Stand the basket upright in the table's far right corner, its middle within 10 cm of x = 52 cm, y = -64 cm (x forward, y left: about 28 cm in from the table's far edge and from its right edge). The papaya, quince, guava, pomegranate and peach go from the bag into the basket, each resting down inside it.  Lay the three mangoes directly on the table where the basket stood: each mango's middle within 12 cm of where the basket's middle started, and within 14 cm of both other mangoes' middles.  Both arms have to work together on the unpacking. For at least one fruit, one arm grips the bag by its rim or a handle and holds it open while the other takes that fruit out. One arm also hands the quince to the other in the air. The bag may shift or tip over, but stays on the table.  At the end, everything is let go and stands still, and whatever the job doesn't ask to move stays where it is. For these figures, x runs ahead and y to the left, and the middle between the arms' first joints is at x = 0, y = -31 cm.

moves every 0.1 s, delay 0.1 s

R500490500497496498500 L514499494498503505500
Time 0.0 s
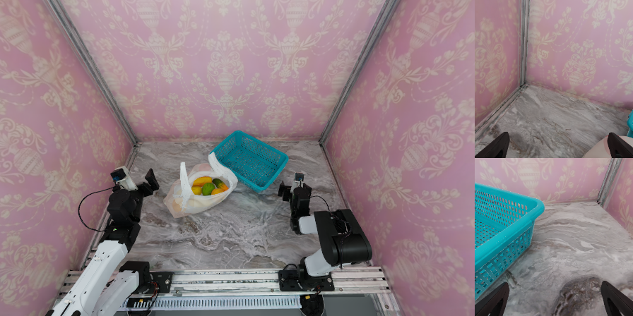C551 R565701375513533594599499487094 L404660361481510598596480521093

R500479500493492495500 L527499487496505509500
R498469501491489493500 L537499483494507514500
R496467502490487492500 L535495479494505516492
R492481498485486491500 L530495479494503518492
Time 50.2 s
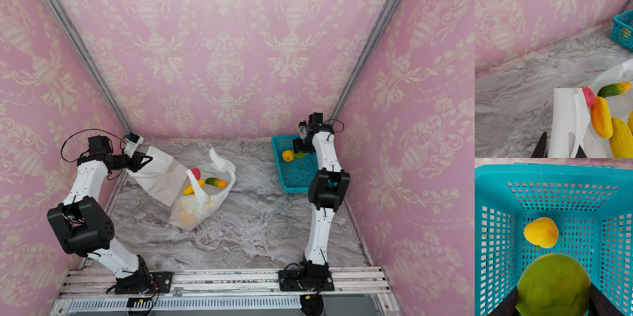C551 R580691414497592539600500507062 L405669387556555562579488439018

R521524522504502500500
R518520523505501500500
R515515521506500500500
R513510520506499500500
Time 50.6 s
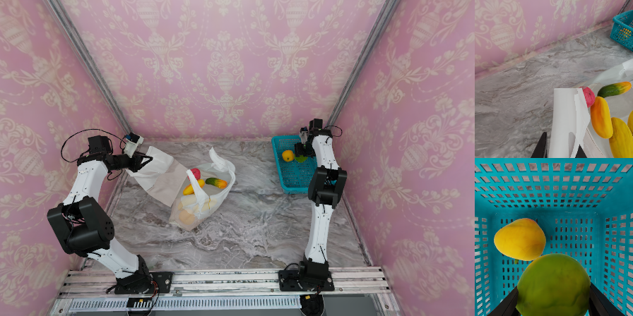C551 R585703419498593537600501505062 L405669387556555562579488439018

R510503516506499500500
R508501514506499500500
R507500512506499500500
R506500511505499500500
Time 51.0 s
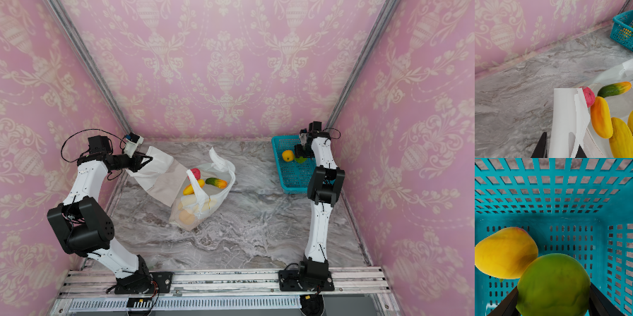C551 R586707422498592539600500505062 L405669387556555562579488439018

R505503508504499500500
R505507506503499500500
R505506506503499500500
R505506506
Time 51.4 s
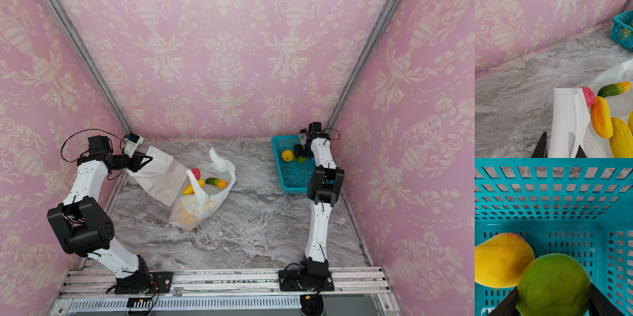C551 R586709423498591541600500505062 L405669387556555562579488439018

R505504506
R504503504
R504501503
R504500502
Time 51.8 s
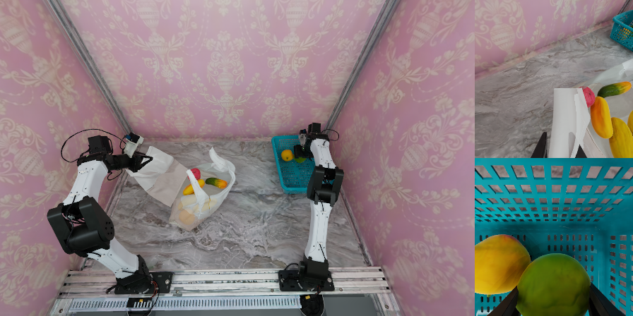C551 R586710424498591541600500505062 L405669387556555562579488439018

R504499502
R504500502
R504499501
R503500501
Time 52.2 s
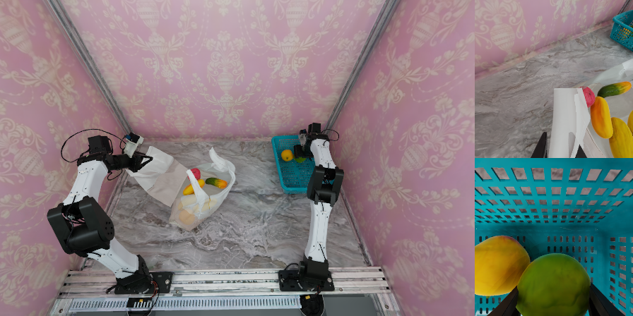C551 R587710424498591542600500505062 L405669387556555562579488439018

R502499500
hold
hold
hold
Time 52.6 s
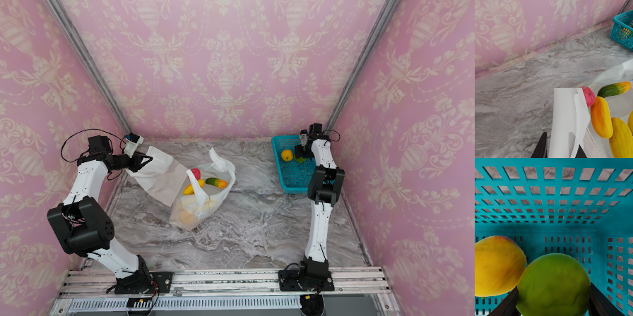C551 R587711424497590543600500506062 L405669387556555562579488439018

hold
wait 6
R500499500500500500521
R500499500500500500521
R500498500500500500513
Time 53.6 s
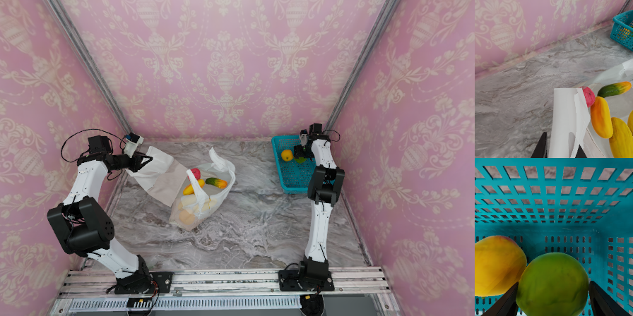C551 R587711424497590543600500506082 L405669387556555562579488439018

hold
hold
hold
R499475494501499500500
R498451489502499500500
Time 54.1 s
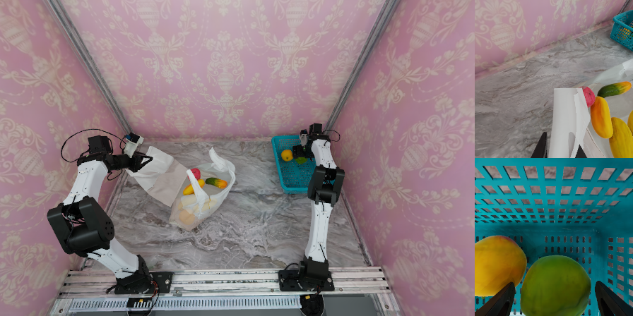C551 R587711424497591542600500506082 L405669387556555562579488439018

R495428484505496500500
R496430488507497499500
R494420486508495499500
R484425480508493500500
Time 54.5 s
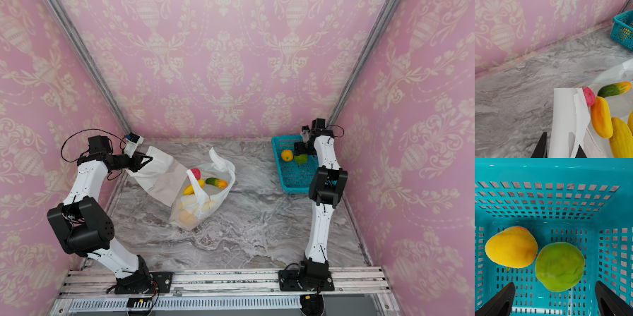C551 R586695421496589545600500508082 L405669387556555562579488439018

R473429472506490501500
R459436463502489502500
R450439461499488502500
R441448460498487503500
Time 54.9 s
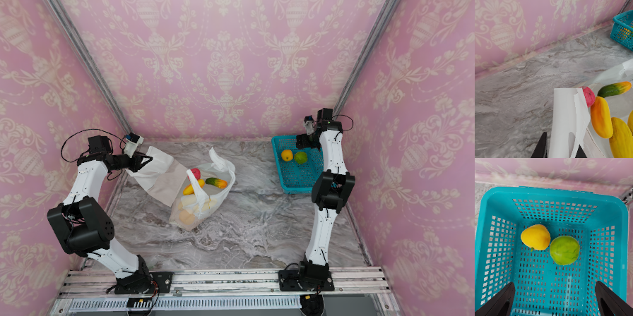C551 R579675413492587549599500516082 L405669387556555562579488439018

R439453458498487503500
R447461459498489503500
R456466462498491502500
R462474466497493502500
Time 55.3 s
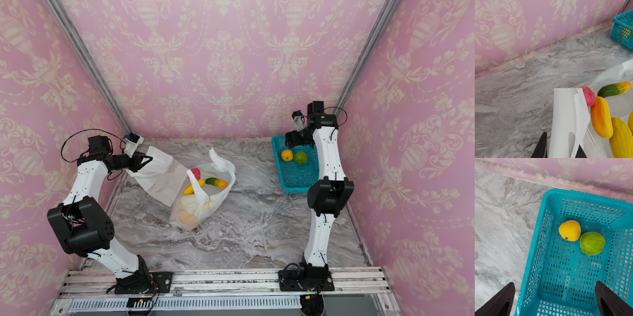C551 R561662403484587547596502529082 L405669387556555562579488439018

R463486467497494502495
R461489468498494502495
R460488467500495502500
R460485472503495502494
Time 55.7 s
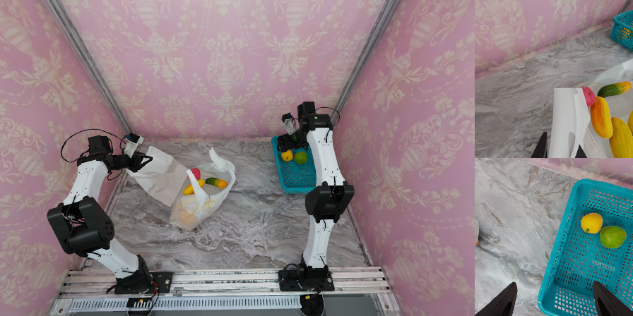C551 R549661393479589540593505537077 L405669387556555562579488439018

R461487474504496502495
R463490477505496502500
R464491478505497502494
R464491478505497501495
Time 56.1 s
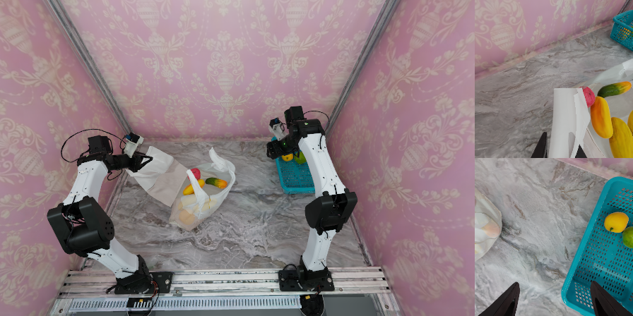C551 R536660384474589538589507544070 L405669387556555562579488439018

R465490479505498501500
R465490478505498501494
R465491478505498502495
R466492478505498502500
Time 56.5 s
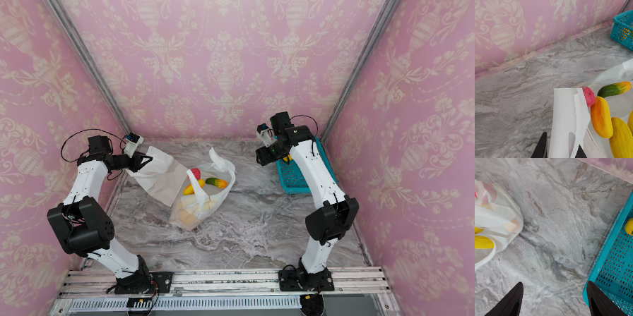C551 R524659375471588537586507550062 L405669387556555562579488439018

R466492478505498502494
R466492478504498502495
R466492479504498502500
R466492479504498502495
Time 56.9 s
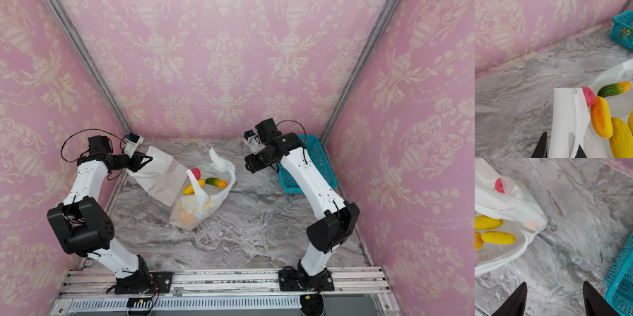C551 R511659367467587536582508557057 L405669387556555562579488439018

R465493480504498502495
R465493480504498502500
R463493483504499502500
R462494485504499502500
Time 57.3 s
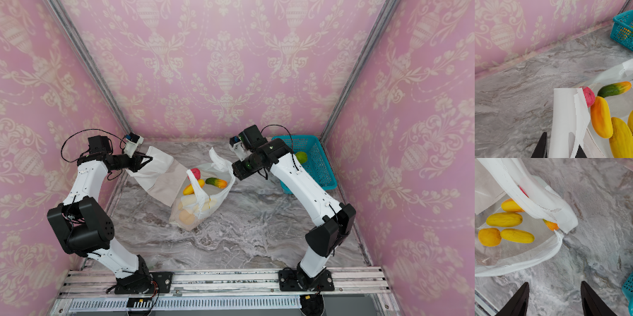C551 R498659359463586534578508563052 L405669387556555562579488439018

R462495488504499502500
R460496493504499502500
R457498497504499502500
R456500498504498502500
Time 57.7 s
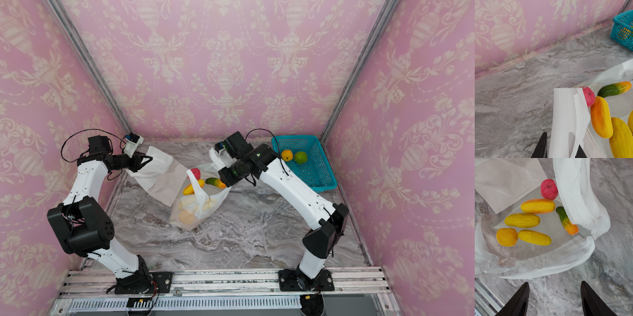C551 R486658354460585533574508567052 L405669387556555562579488439018

R456506504504498502500
R457510510504497503500
R458512516504497503500
R461517521503497503500
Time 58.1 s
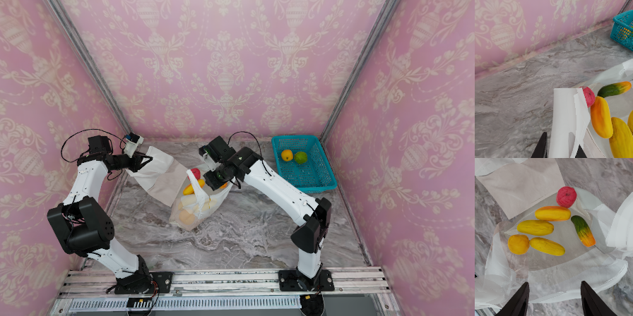C551 R473663354458585532570508571052 L405669387556555562579488439018

R463518524503496503500
R465520525503495503500
R475525525502495501500
R485530525500495499500
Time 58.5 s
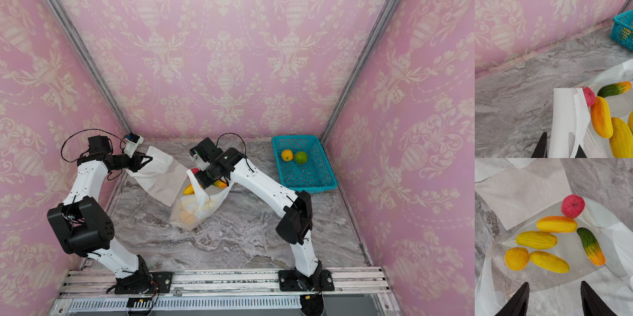C551 R463671360457585530567508574052 L405669387556555562579488439018

R493534524499495497500
R506533524499497497506
R515532522499498496506
R521531518499498495500
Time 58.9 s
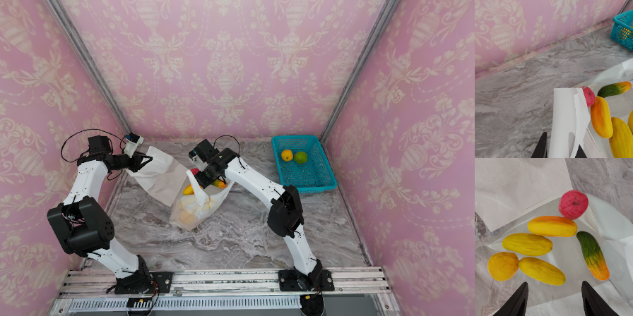C551 R465682366460588526565508575058 L405669387556555562579488439018

R525531516500499495512
R528531514501499495512
R527528512501499496506
R519511511503499499500
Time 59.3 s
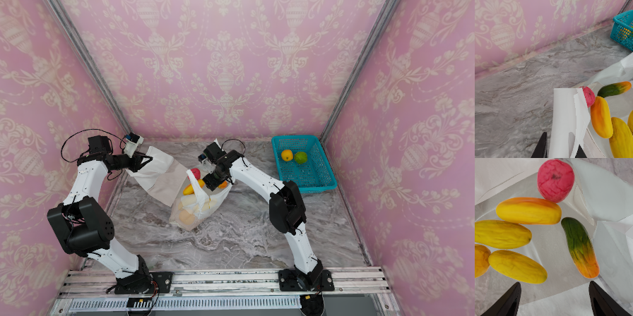C551 R476697370469593521566505575069 L405669388556555562579488439018

R514499512506499501511
R511495511506499502511
R512496508505499501506
R512495508505499501500
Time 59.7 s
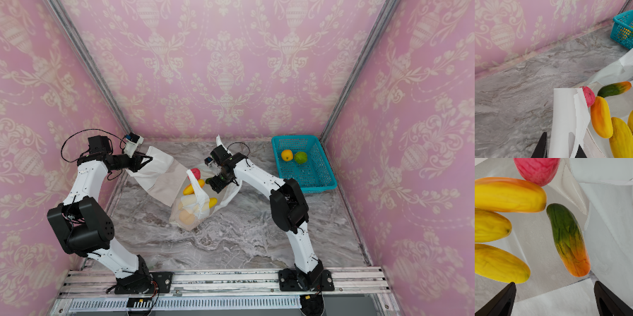C551 R479700372470593522566504575080 L405669388556555562579488439018

R510495507505499501500
R509493506504499501500
R507492506504500501500
R507492506504500501500
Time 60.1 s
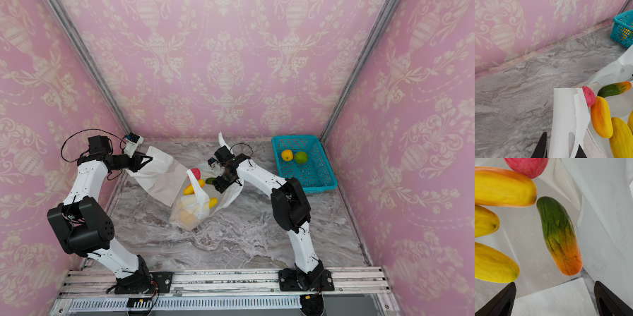C551 R482702374470593523566502575080 L405669388556555562579488439018

R508494505504500501500
R508493504504500501500
R506491503504500501500
R503488503504500501500
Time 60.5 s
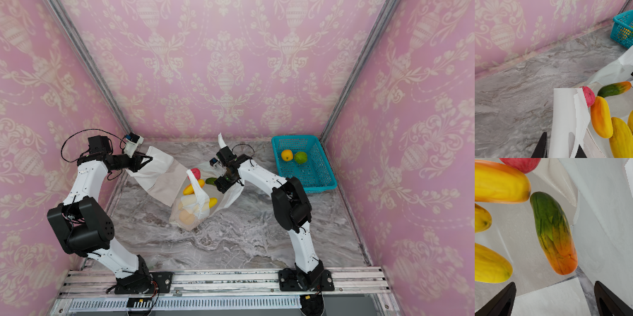C551 R484704374471593523566502575080 L405669388556555562579488439018

R501487503504500501500
R501488503504500501500
R501488503503500501500
R501488503503500501500
R502489502503501501500
R501491502
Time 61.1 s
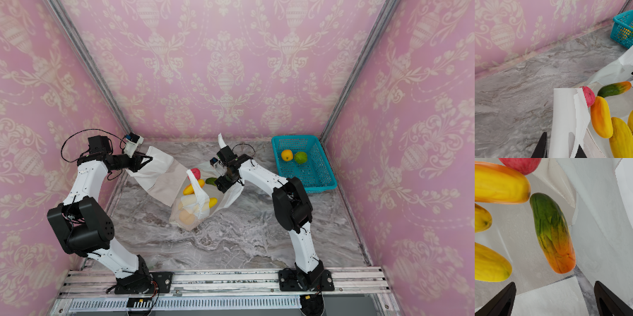C551 R484702374470592524565501576080 L405669388556555562579488439018

R502495502
hold
R501504500
R501505500
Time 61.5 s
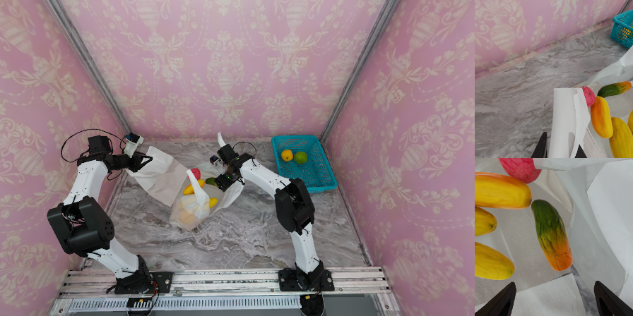C551 R484699375469591526565500576080 L405669388556555562579488439018

R501505500
R500504500
R500504499
R500504499
R500504499
R500503500
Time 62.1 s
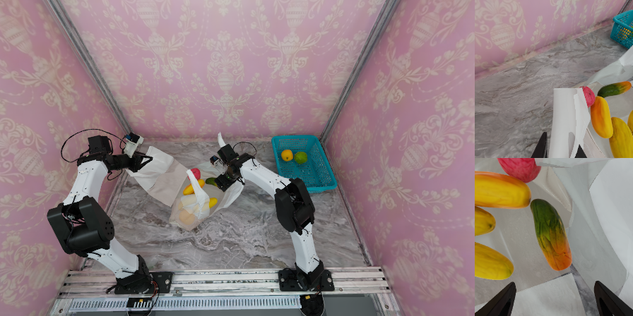C551 R484700375469592526565500576080 L405669388556555562579488439018

R500503500
R500503500
R500503500
R500502500
R500503500
R500502500
R500502500
R495515504500501500500
R492526507500503500500
R490532509500504500500
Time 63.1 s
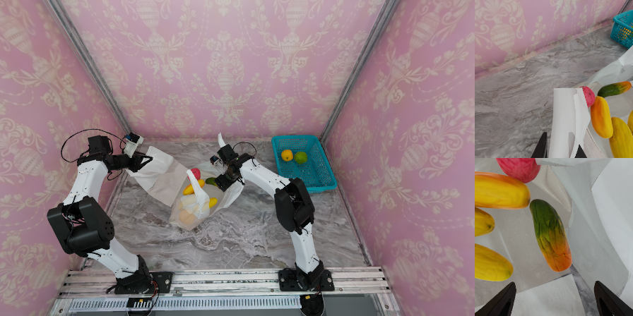C551 R484702376470591527567500574080 L405669388556555562579488439018

R489531508500504500500
R491519507
R492513505
R493513503500502500500
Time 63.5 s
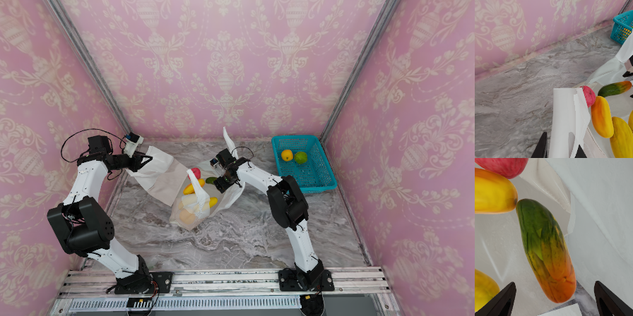C551 R482710379470591528570501572080 L405668388556555562579489439018

R493515502
R494515501
R495514500499502498500
R496513500
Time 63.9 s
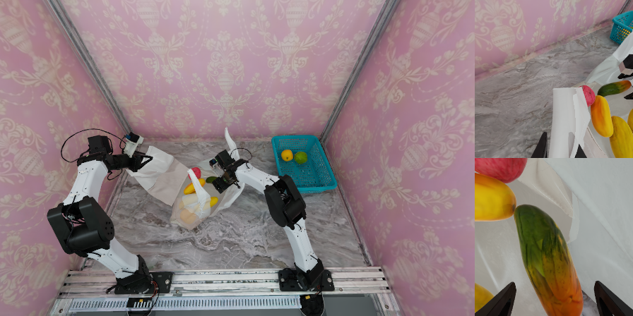C551 R480713380469591529570501571080 L405668388556555562578489439018

R497513500499502498500 L500502499
R499509500
R501505499 L499502499
R501505498499501498495 L499502499
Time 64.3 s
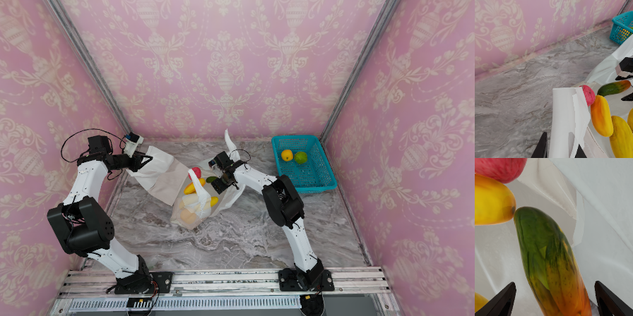C551 R479714380470591529571501570080 L405668388556555562578489439018

R501505498499501498495
R501505498499500498490
R500505498499500498490
R499505497499500498490
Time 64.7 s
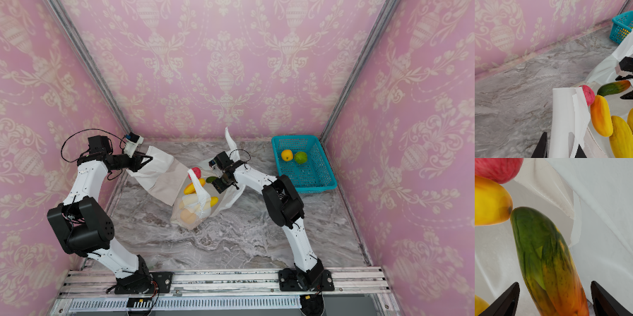C551 R480714381471591530572500570067 L405668388556555562578488439018

R499505496498499499490
R498505496498499500490
R497505495497499500490
R496505494497499500490
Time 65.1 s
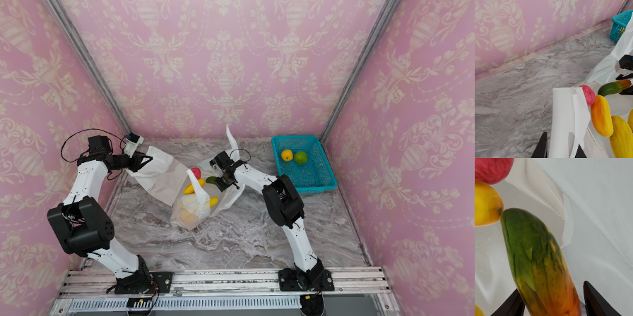C551 R481714382473591532572498569054 L405668388556555562578489439018

R496505493497499500490
R497506492497499500490
R498507492496499500490
R498508491496500500490
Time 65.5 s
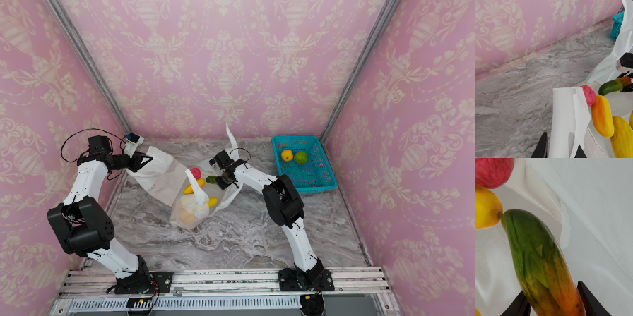C551 R481713383472590532572497570043 L405668388556555562578490438018

R498508490496500500490
R498509490496500499490
R499509490496500499495
R499509490496500499495
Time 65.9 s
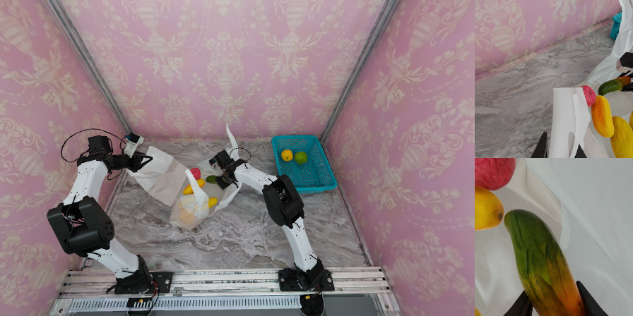C551 R481713383472590532571498570042 L405668388556555562578490439018

R498509490496500499495
R498509490496500499505
R499509490496500499500
R499509490496500499500
R498509490496500499500
R498509490496500499500
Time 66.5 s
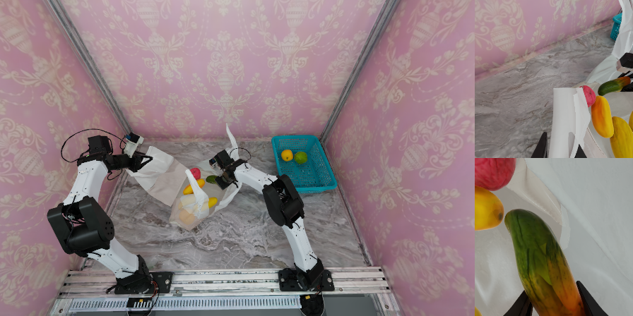C551 R481713383472590532571498570042 L405668388556555562578489439018

R498509490496500499500
R499509490496500499500
R496497486498493498500
R493485481500485496500
R489471476503477495500
R485456474506472495500
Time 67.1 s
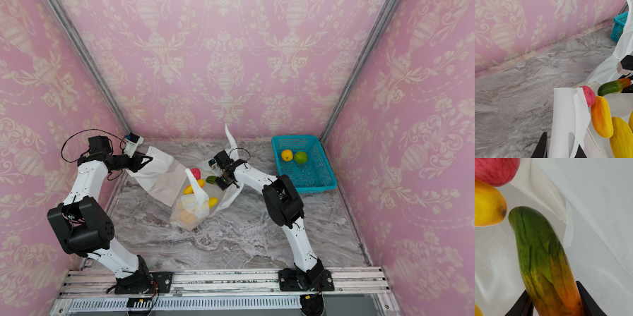C551 R479714377473593526563496578038 L405669387556556562579487440018

R481433476509473499505 L500497500
R479413477512476503500 L500497500
R484420484511483505505 L501497501
R483416481510489508505 L500497501
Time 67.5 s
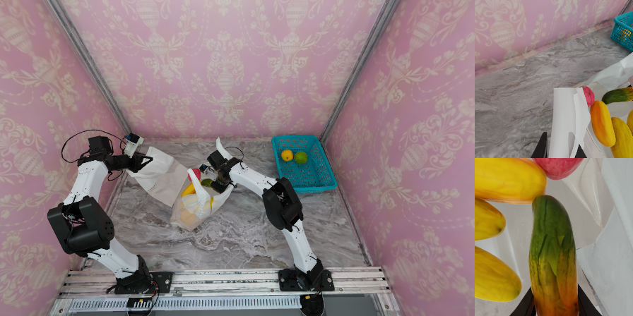C551 R474702371470592524547492588033 L405669387556556562579486440018

R483417477509493509500 L500497501
R483413471507495509505 L500497501
R488427477507497508500 L500497501
R491422475507499509500 L500497501
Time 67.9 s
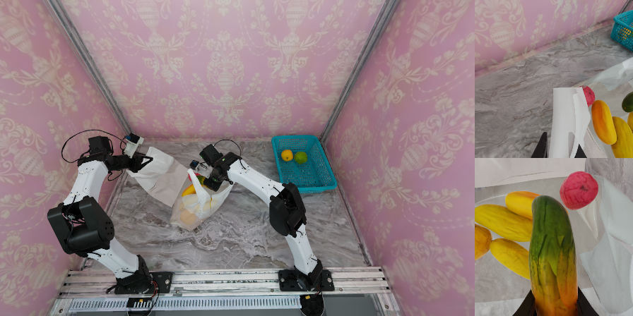C551 R467685364463590525541491591031 L405669387556556561579487440018

R511423473505505508500 L500497501
R525418468505511508500 L500497501
R526430475505510507500 L500497501
R533441480506512506500 L500497501
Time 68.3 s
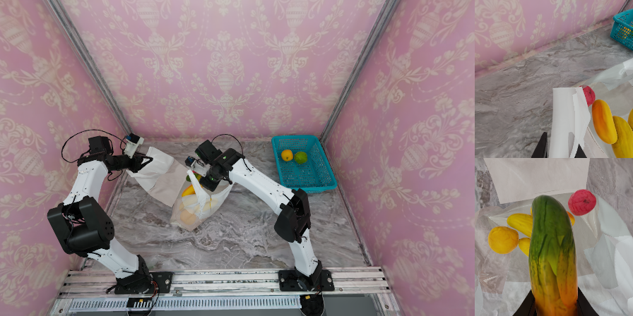C551 R469669356461588527546493589031 L405669387556556561579488439018

R538458486505513504500 L500498501
R545469486503515502500 L500498501
R549477489503515503500 L500498501
R551480492504516504500 L500498502
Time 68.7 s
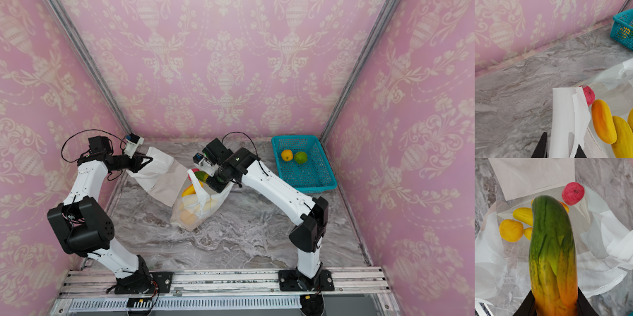C551 R480663350464588530555494583031 L405669387556556561579488439018

R553483496505516505500 L500498501
R550485504507516506500 L500498501
R548487509508515506500 L500498501
R545488511508515506500 L500498501
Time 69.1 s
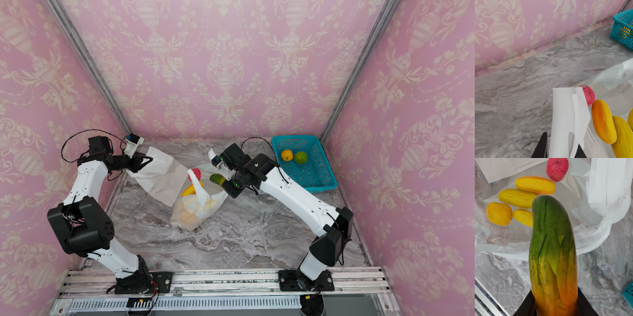C551 R496665347470589533567496574031 L405669387556556561579488439018

R543489517508515506500 L500498501
R541490522508514505500 L500498501
R540491526508514505500 L500498501
R538493528508513505500 L500498501
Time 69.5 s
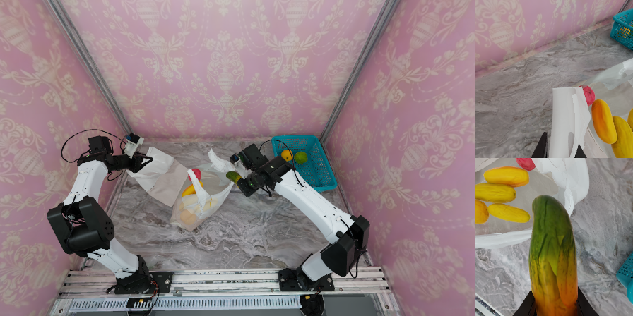C551 R510669352475589537578496563031 L405669387556556561579488439018

R537493528508512505500 L500498501
R535491528509511505500
R534490529509510505500
R533491529509509504500
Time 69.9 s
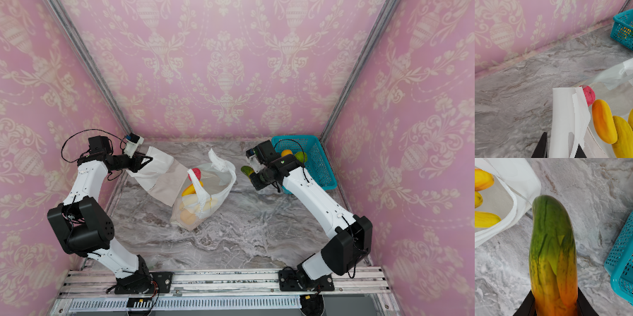C551 R522673360480589540587497550031 L405669387556556562579488439018

R533493529508509503500
R533496529507509503500
R533500530506509502500
R534502530506509502500
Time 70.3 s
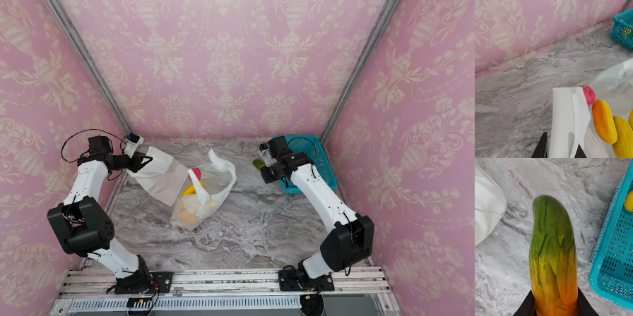C551 R533674368484589544593499537031 L405669387556556562579488439018

R534502530506509501500
R534501530506509501500
R534500531506509501500
R534498532507509501500
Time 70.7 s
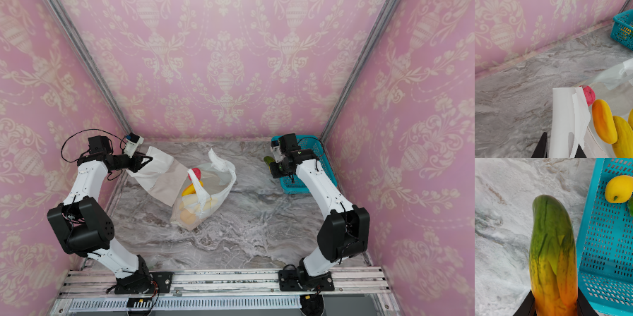C551 R545680376489590543597500525031 L405669387556555562579489439018

R535494534508509501500
R535490535509509501500
R534492535509509500500
R534497533509509500500
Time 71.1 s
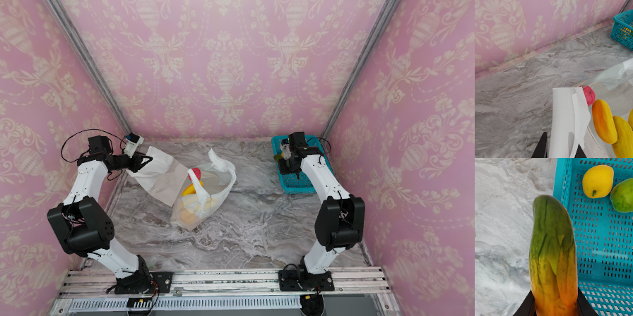C551 R556685384493590543599501514031 L405669387556555562579489439018

R534501531508508500500
R531507526509506500500
R528512523509504500500
R525516520509502499500
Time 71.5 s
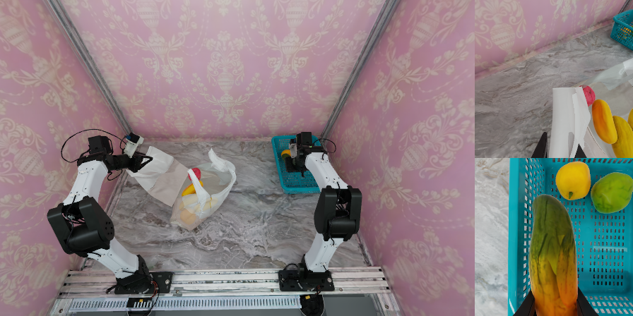C551 R565692390497590543600501505031 L405669387556555562579489439018

R521524517508500499500
R518527516508499498500
R515523515508498498500
R512512516509498498500
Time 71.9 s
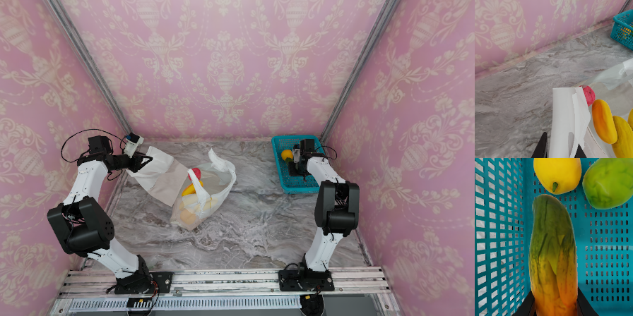C551 R570706391497591542600502503031 L405669387556555562579489439018

R510505518510498498500
R508502517509498498500
R507502515508498498500
R506502513507498498500
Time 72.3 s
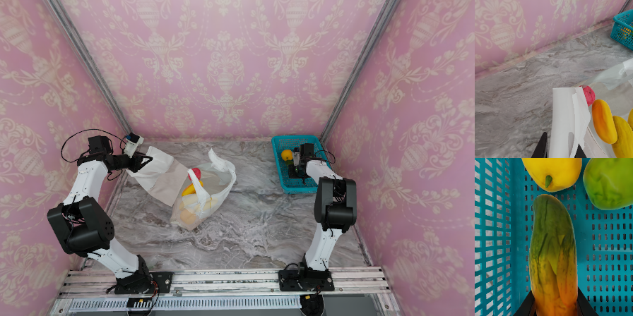C551 R571711394497590544600502504031 L405669387556555562579488439018

R506501511507498498500
R506499510506499498500
R506498510506499498500
R506498509506499498500
